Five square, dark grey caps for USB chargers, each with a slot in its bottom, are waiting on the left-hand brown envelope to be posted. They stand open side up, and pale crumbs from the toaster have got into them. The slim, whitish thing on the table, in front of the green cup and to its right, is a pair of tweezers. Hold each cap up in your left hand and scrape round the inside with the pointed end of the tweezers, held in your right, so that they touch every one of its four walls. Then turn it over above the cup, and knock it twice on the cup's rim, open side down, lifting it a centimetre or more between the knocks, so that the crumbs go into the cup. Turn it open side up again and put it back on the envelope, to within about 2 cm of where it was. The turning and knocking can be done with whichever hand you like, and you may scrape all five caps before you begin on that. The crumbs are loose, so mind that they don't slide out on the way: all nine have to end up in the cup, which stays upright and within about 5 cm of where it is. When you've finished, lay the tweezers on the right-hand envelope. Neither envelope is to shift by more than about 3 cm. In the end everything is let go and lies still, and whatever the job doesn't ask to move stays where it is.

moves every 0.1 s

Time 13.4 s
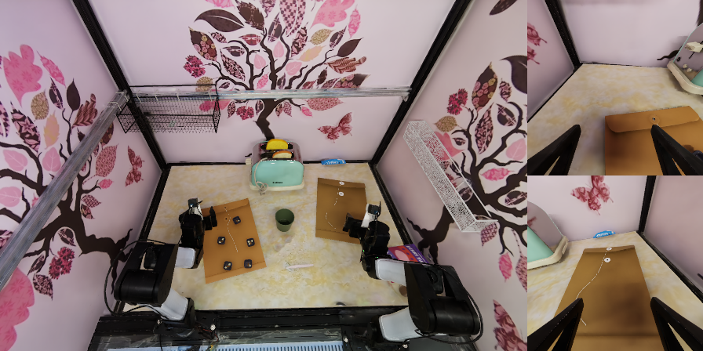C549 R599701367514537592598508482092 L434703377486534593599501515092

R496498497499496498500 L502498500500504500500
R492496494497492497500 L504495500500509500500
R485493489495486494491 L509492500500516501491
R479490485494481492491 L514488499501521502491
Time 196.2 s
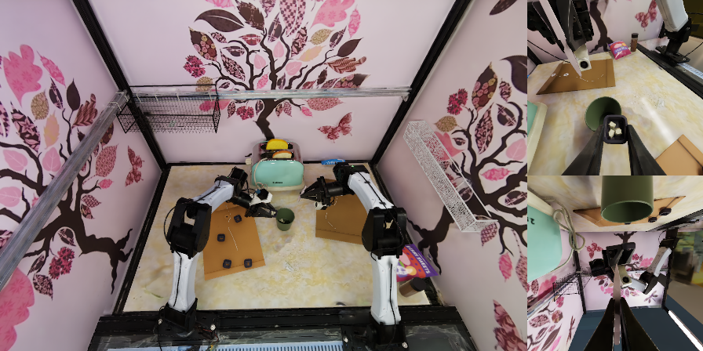C549 R536678377403521492507497400009 L511694368589540476471507404030

R478493488503494500492 L524501497493508502490
R481494489503494500492 L518503492492506502490
R484494491503495499492 L514502492492505502490
R485495491503496499492 L514502496494505501490
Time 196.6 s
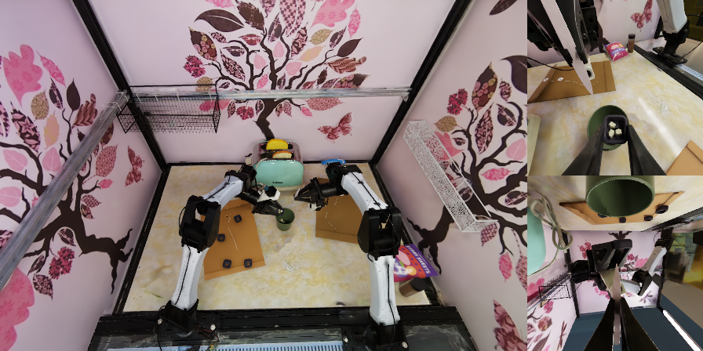C549 R530677373403521487513498401009 L517695370586540470466504406030

R485498491502496498492 L513503495494505501490
R488499492502496498492 L511504492494504501490
R490498493503497498492 L507502491494503501490
R491498494503497498492 L505501491495502501490
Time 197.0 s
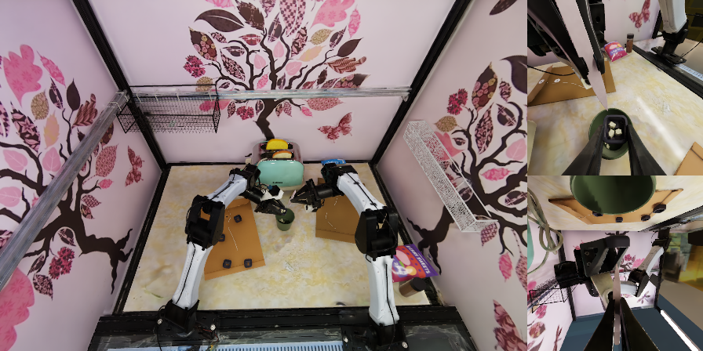C549 R527678371404521484516498401009 L520695370585540467463503407030

R491499494503497497492 L504500492495501501490
R490499493503497497492 L504500492496501501490
R492499494503497497492 L504501492496501501490
R494498496503498498492 L503501492496501500490
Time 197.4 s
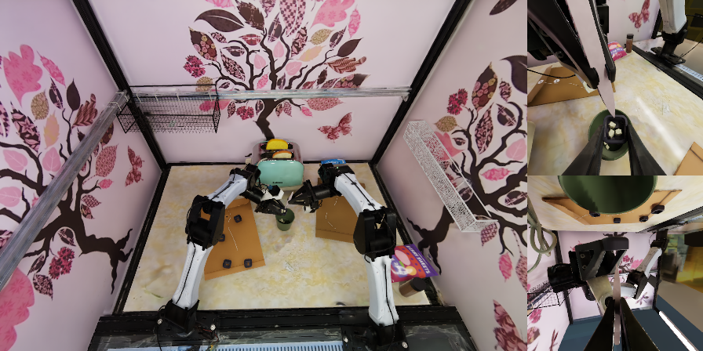C549 R524678370404522482518498402009 L520695370585540467463503407030

R497498497502499498492 L503501493496501500490
R498498498502499498492 L501501495496501500490
R498498498502499498492 L500501497497500501490
R498497498502499498492
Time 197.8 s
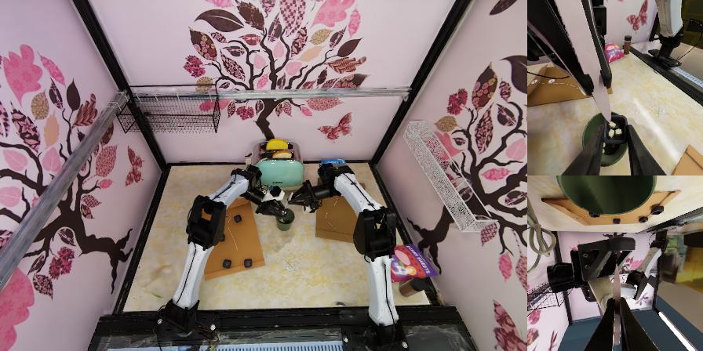C549 R524679370404523482518498402009 L521695368585540465462499408030

R498497498
R498496498
R499495499
R500495500
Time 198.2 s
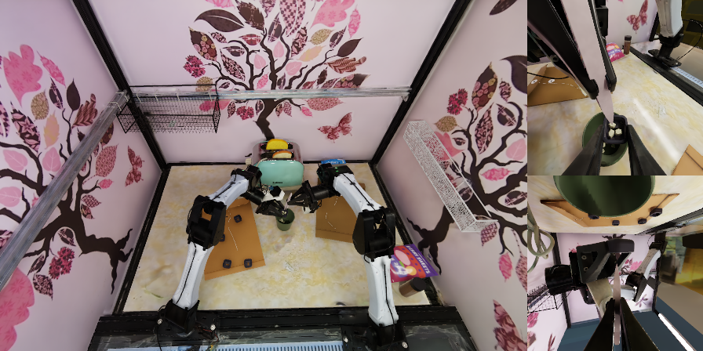C549 R524679369405524481519498402009 L521696368585540465462499408030

R500495500
R500496500
R500497500
R500497500
R500497500
R500497500
R500498500
R501498500
R500498500
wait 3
R497505499500499496492
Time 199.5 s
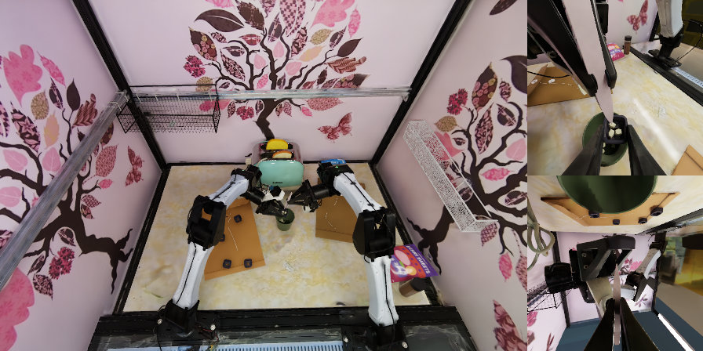C549 R524678370405525481519499402009 L521695368585540465462499408030

R493511498500499492492
R491516497501498489492
R491520496501498488492
R495518498502499490492
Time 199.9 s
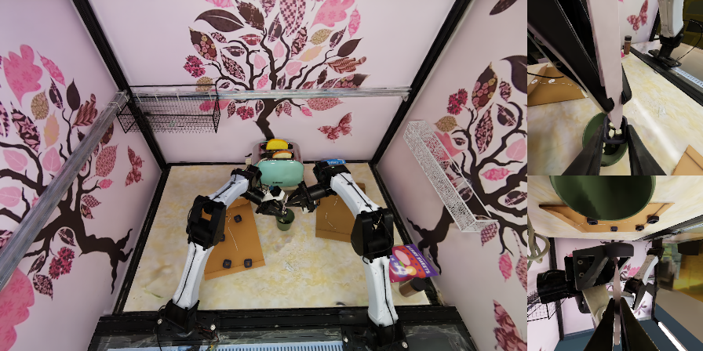C549 R521681368408533479522499402009 L521695368585540465462499408030

R498516500502499492492
R500512504505499496492
R499509506507499499492
R497507509513498501492
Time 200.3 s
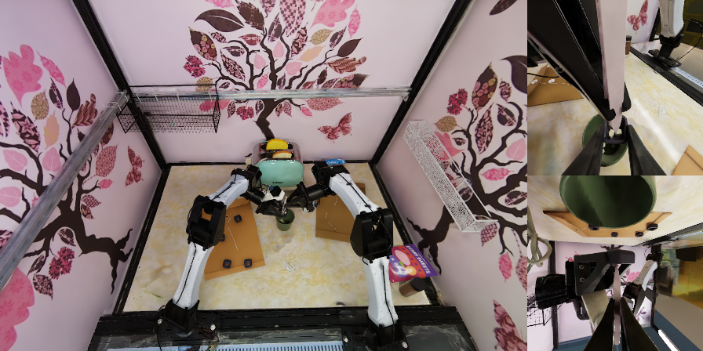C549 R521682369409537480523503403009 L521695368585540465462499408030

R495507511517496503492
R492506505511496502492
R490506499504497501492
R491506495495499499492
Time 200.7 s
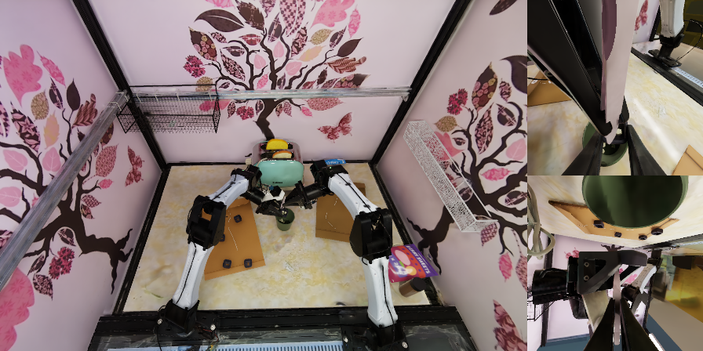C549 R519682369409537480526512404009 L521695368585540465462499408030

R494505493489501498492
R500506492483504496492
R504506491479505495492
R508507491479505494492
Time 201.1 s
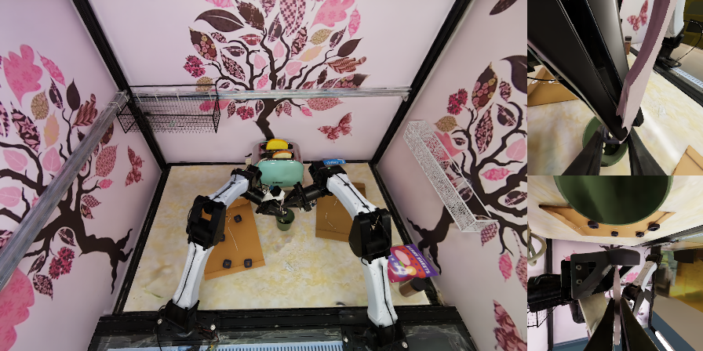C549 R518682368410537478524503403009 L521695368585539465462499407030

R512507491478506493492
R516509494480506493492
R517510495482506493492 L498502501
R518510500487505495492 L498502502
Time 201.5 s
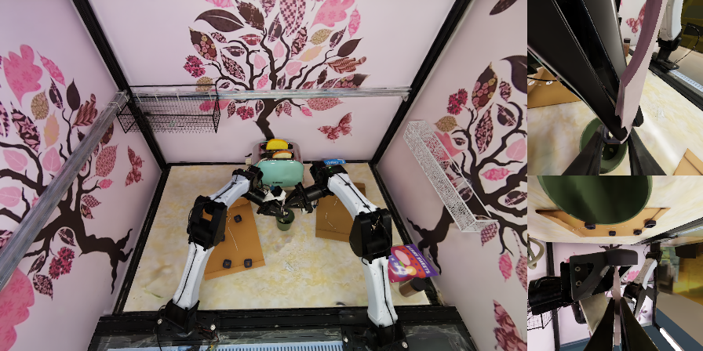C549 R519682367410537478523498403009 L522695367585538463461497408030

R518510504493505496492 L498503502
R515510508500503498492 L497503502
R512510511507501499492 L495503502
R508510512512499500492 L495503501
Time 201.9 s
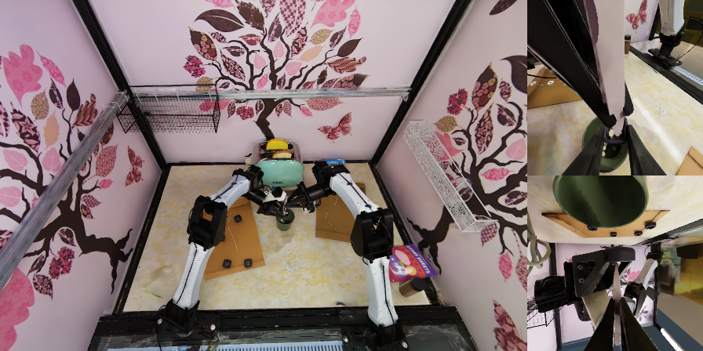C549 R522682368409537480522500402009 L522696368584541465461501408030

R500509512516497502492 L498499499
R493508508514496502492 L501497497497500498490
R491508506511496502492 L502497496497501498490
R489507503509496502492 L502497496497501498490
